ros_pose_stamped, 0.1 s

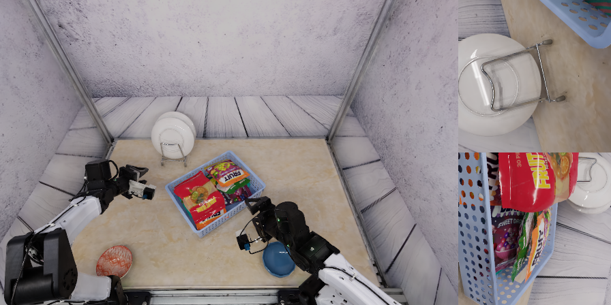R 231 -127 189, 70 56 -45, 36 28 89, 82. L 394 271 169, 73 -43 -52, -46 25 -85, 46. Camera -134 -54 893, 66 0 -75, -1 -100 -1
right_pose: {position: {x: 0.2314, y: -0.1268, z: 0.1894}, orientation: {x: 0.371, y: 0.767, z: 0.473, w: 0.225}}
right_gripper: {position: 0.0822}
left_pose: {position: {x: 0.3942, y: 0.2710, z: 0.1685}, orientation: {x: -0.438, y: 0.755, z: -0.426, w: 0.238}}
left_gripper: {position: 0.0457}

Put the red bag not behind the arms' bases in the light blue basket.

right_pose: {position: {x: 0.2242, y: -0.1281, z: 0.1898}, orientation: {x: 0.343, y: 0.779, z: 0.478, w: 0.216}}
right_gripper: {position: 0.0824}
left_gripper: {position: 0.0464}
